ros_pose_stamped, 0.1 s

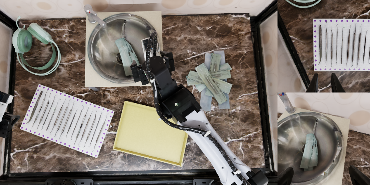R 487 -21 227, 73 23 -64, 31 -95 1, 94. L 293 482 151, 30 -12 -95, -34 -94 1, 20. Camera 282 2 885, 13 1 -99, -1 -100 -2
right_pose: {position: {x: 0.4874, y: -0.0215, z: 0.2270}, orientation: {x: -0.894, y: -0.144, z: -0.421, w: 0.062}}
right_gripper: {position: 0.0937}
left_pose: {position: {x: 0.2925, y: 0.4816, z: 0.1508}, orientation: {x: 0.971, y: -0.172, z: 0.162, w: 0.033}}
left_gripper: {position: 0.0203}

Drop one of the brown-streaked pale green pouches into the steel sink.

right_pose: {position: {x: 0.4755, y: -0.0604, z: 0.2296}, orientation: {x: -0.888, y: -0.166, z: -0.423, w: 0.075}}
right_gripper: {position: 0.0940}
left_pose: {position: {x: 0.2924, y: 0.4814, z: 0.1510}, orientation: {x: 0.971, y: -0.172, z: 0.162, w: 0.033}}
left_gripper: {position: 0.0205}
